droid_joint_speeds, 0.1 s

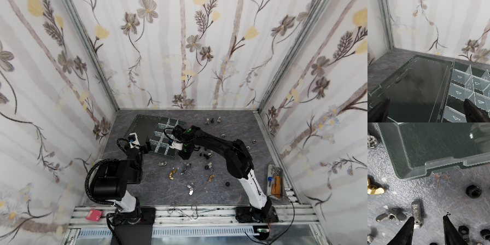R joints 48 131 112 -65 -1 -15, 307 49 64, 3 8 -100, 89 -45 -1, 36. L joints 1 91 14 68 -6 -8, 377 323 132, 98 10 -16, 12 -98 12, 93. Camera -125 80 907, 63 -2 -77, -1 -100 2

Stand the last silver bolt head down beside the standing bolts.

[0.06, 0.08, 0.07, -0.06, 0.01, 0.02, 0.61, 0.00, 0.00, 0.00, 0.00, 0.00, 0.00, 0.00]
